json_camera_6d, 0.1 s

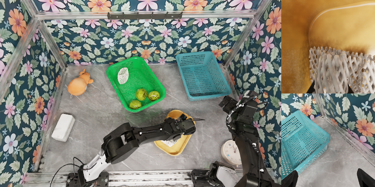R 470 49 874, 32 -40 86, 82 56 -5, 94. L 154 212 954, 4 18 98, 74 65 -14, 33. Camera 965, 0 -53 -85
{"right": {"position": [0.470, 0.049, 0.874], "rotation": [0.464, -0.725, -0.509, 0.825, 0.563, -0.051], "gripper": 0.094}, "left": {"position": [0.154, 0.212, 0.954], "rotation": [0.666, -0.738, 0.108, 0.745, 0.652, -0.144], "gripper": 0.033}}

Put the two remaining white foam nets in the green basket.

{"right": {"position": [0.470, 0.049, 0.874], "rotation": [0.463, -0.725, -0.510, 0.825, 0.563, -0.050], "gripper": 0.094}, "left": {"position": [0.154, 0.211, 0.953], "rotation": [0.667, -0.737, 0.109, 0.744, 0.652, -0.146], "gripper": 0.028}}
